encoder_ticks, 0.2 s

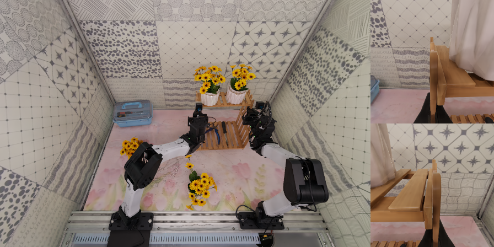R joints 1 91 50 41 -2 -1, 491 -300 271, 100 3 -2, 3 -100 1, 5. L joints -46 116 82 35 -47 1, 480 -11 273, 100 1 -1, 1 -100 0, 5. Camera -108 57 884, 63 -1 -78, 0 -100 0
2058,3080,2617,2510,2029,2035,5,1523,3369,2980,2444,1519,2061,5

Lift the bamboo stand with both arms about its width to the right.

1962,3099,2606,2535,1923,2044,0,1477,3463,3102,2412,1456,2067,0
